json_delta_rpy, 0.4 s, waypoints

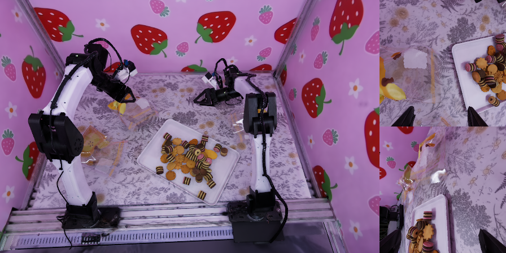R 468 -121 105, -1 91 -41, 49 -36 -80, 91. L 414 171 218, 18 -48 -86, -72 -66 21, 60. Camera -182 -36 913, 54 -4 -84, -4 -100 2

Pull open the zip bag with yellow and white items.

{"right": {"position": {"x": 0.1, "y": 0.2, "z": 0.6}, "rotation": {"roll": 0.1, "pitch": -0.7, "yaw": 0.2}}, "left": {"position": {"x": 0.5, "y": -1.2, "z": 1.3}, "rotation": {"roll": 0.2, "pitch": -0.4, "yaw": -0.4}, "grip": 0.65}}
